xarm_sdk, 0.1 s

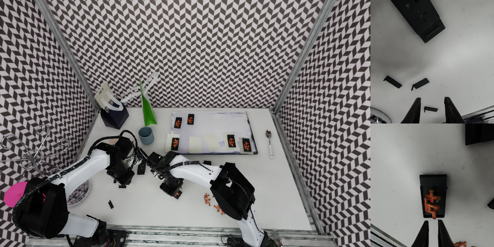R 201 21 52, -1 -2 -100, 86 -51 0, 9. L 223 244 69, -1 1 -100, -53 -85 0, 32. Camera -102 -61 881, 64 5 -77, 6 -100 -2
right.set_servo_cartesian([201.0, 20.6, 51.7, 179.8, 1.2, 59.3])
right.set_gripper_position(80)
left.set_servo_cartesian([222.8, 244.1, 69.4, -179.9, 0.7, -31.9])
left.set_gripper_position(291)

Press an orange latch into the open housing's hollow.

right.set_servo_cartesian([202.0, 21.9, 44.1, 179.8, 0.5, 59.3])
right.set_gripper_position(77)
